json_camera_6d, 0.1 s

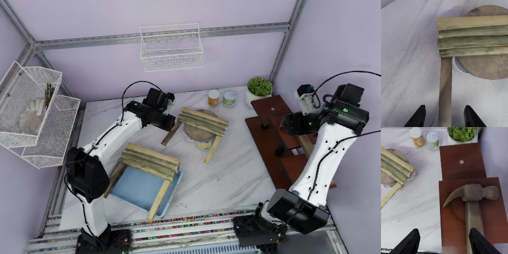R 354 -15 704, -10 -3 100, 99 -14 9, 59. L -99 -20 907, 28 13 95, 88 36 -31, 45. Camera 913, -3 -57 -82
{"right": {"position": [0.354, -0.015, 0.704], "rotation": [-0.141, -0.989, -0.040, 0.985, -0.144, 0.091], "gripper": 0.059}, "left": {"position": [-0.099, -0.020, 0.907], "rotation": [0.377, -0.926, 0.012, 0.883, 0.355, -0.307], "gripper": 0.045}}

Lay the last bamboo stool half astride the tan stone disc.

{"right": {"position": [0.354, -0.015, 0.704], "rotation": [-0.143, -0.989, -0.039, 0.985, -0.146, 0.091], "gripper": 0.060}, "left": {"position": [-0.101, -0.025, 0.893], "rotation": [0.382, -0.924, 0.003, 0.879, 0.363, -0.310], "gripper": 0.046}}
